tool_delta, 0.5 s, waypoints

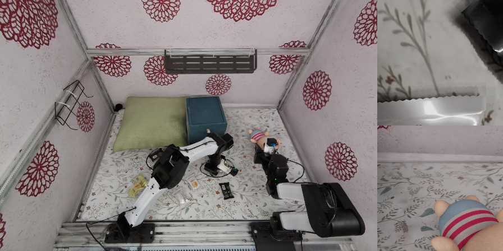R 356 743 485, 2 19 98, 100 -2 -2, 37. L 137 868 409, 13 99 -11, -56 -2 -83, 56. Camera 885, 0 77 64, 100 1 0

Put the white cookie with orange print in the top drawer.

R500500500500500500500 L501498503500500499493
